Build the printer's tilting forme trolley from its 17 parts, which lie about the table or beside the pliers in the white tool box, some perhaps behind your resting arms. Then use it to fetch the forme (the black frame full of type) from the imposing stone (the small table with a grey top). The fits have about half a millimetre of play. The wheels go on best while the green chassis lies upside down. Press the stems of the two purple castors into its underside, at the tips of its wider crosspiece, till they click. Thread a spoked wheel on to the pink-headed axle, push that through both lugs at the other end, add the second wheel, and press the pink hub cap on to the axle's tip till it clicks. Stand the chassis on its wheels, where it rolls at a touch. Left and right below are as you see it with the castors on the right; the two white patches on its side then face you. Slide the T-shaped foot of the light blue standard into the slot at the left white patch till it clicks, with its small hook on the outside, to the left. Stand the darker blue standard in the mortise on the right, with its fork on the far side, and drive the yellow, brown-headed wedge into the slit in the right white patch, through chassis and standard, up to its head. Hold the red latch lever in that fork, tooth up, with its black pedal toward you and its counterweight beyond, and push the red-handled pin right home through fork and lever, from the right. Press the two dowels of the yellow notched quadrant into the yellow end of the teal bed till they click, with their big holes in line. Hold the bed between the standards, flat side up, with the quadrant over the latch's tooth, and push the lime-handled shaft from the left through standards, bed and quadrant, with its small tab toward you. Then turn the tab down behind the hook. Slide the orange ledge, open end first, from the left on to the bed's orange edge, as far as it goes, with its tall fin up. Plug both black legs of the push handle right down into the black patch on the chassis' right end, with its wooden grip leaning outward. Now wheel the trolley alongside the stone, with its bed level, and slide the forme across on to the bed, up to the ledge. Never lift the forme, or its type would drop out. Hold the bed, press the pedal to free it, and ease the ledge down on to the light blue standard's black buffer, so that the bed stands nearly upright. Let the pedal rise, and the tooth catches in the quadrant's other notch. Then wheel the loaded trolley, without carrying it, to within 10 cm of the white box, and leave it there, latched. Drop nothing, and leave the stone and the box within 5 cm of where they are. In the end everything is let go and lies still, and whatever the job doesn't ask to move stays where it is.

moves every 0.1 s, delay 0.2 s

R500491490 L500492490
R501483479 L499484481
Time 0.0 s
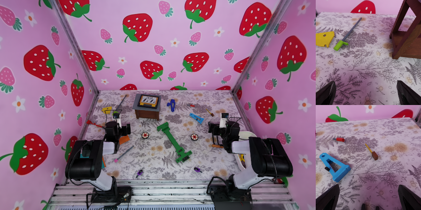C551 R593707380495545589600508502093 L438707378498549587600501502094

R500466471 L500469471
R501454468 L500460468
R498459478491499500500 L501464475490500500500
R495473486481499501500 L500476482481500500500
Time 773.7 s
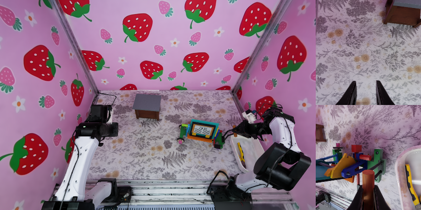C551 R603682351454581537582555483015 L438671345496587550600504501029

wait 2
R500500501500500500528
R500501501500500500528
R501501502501500500522
R503500507504500499500
R504499509504500499500
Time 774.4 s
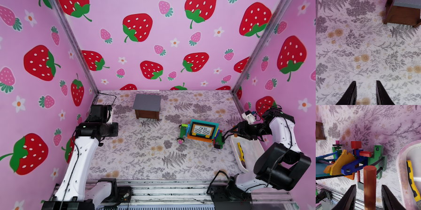C551 R602682349453581534581555482041 L438671345496587550600504501029

R504499509504500499500
R505496508504501499500
R506491507504501498500
R507484505504500498500
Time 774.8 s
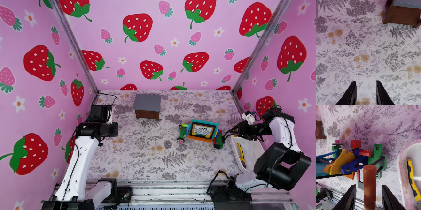C551 R602683348452581533581555482042 L438671345496587550600504501029

R508478503504500498500
R510473501504500499500
R510472498
R507468496
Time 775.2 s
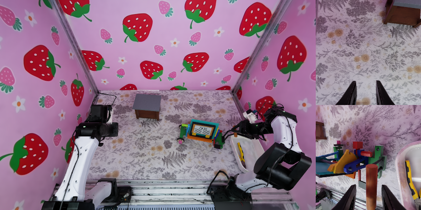C551 R604679349453581535582555483042 L438671345496587550600504501029

R504465496
R502465495
R501467495
R500473495
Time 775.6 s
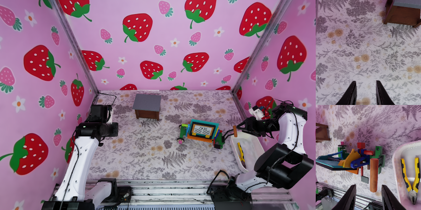C551 R607670348454581536583554484042 L438671345496587550600504501029

R499478496
R497486495
R496491495498500503500
R496493495498500503500
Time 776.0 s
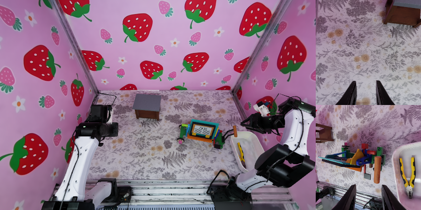C551 R608662348455581538584553485042 L438671345496587550600504501029

R496493495498500503500
R496493496499500503500
R497493496499500503500
R496494496498500503500
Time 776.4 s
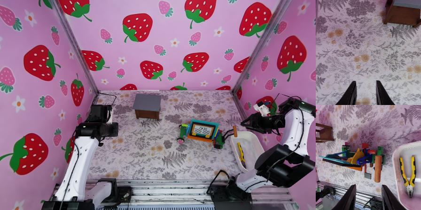C551 R608662348455581538583553485042 L438671345496587550600504501029

R495495495498500503500
R494497495497500504500
R494498494497500504500
R494498494497500504500
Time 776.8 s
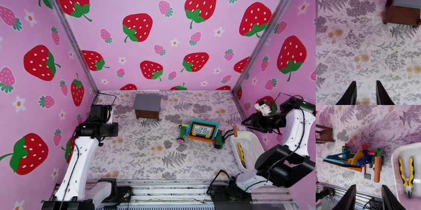C551 R609661348456581539584552485042 L438671345496587550600504501029

R494498494497500504500
R494498494497500503500
R495499494496500503500
R495499493496500503500
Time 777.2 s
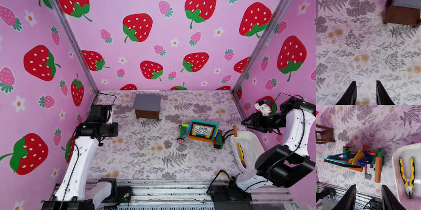C551 R608661348456581539584553485042 L438671345496587550600504501029

R495499493496500503500
R495499493496500503500
R495499493496499503500
R495499493496499503500
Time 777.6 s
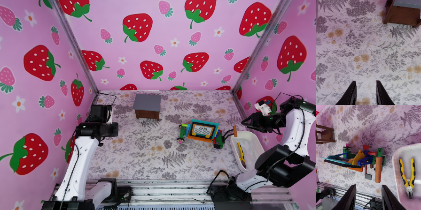C551 R608661348456580539583553485042 L438671345496587550600504501029

R495499493496499503500
R495499493496499503500
R495499493496499503500
R495499493496499503500
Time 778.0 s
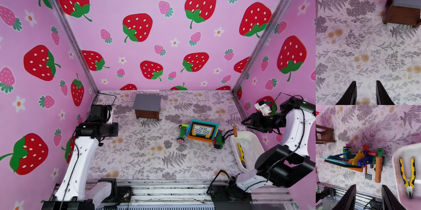C551 R608661348456580539583553485042 L438671345496587550600504501029

R495499493496499503500
R495499493496499503500
R495499493496499503500
R495500493496499503500
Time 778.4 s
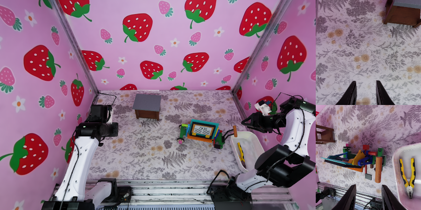C551 R608661348456580539583553485042 L438671345496587550600504501029

R495500493496499503500
R495500493496499503500
R495500493496499503500
R495500494496499503500
R496500494496499503500
R496500494496499503500
R496500494496499503500
R496500494496499503500
done
